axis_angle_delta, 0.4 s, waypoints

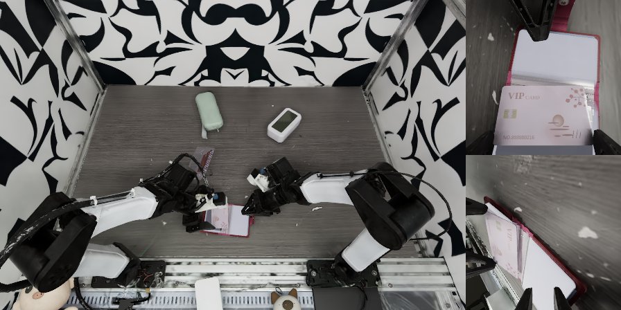R 181 -36 25, -15 72 -67, 13 -66 -74, 18. L 172 78 32, 1 -62 -78, -100 -3 1, 84. Camera -93 18 839, 51 -1 -86, 0 -100 1

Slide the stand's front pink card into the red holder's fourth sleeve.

right position: -0.4 -1.4 -2.0; rotation: -0.84 0.40 -0.37 6.4; gripper: 1.8
left position: 0.3 -0.3 -0.2; rotation: -0.35 0.13 0.93 0.9; gripper: 8.0
